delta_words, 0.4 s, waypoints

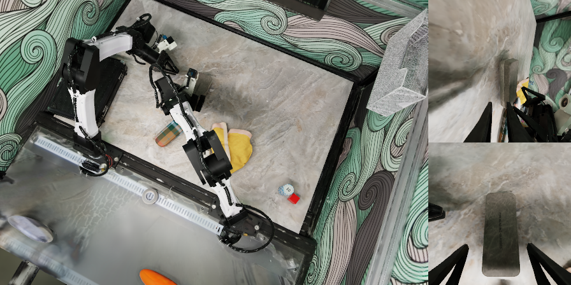R -92 948 442, 26 76 59, 91 1 -41, 93. L -167 952 543, 77 57 -29, 51 -82 -25, 19. Camera 1010, 0 97 24, 100 0 0

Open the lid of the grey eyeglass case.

R right 4 down 1 near 1 cw 1 tipright 1 L right 2 up 3 near 7 tipnear 3 cw 1 tipright 1 close 1
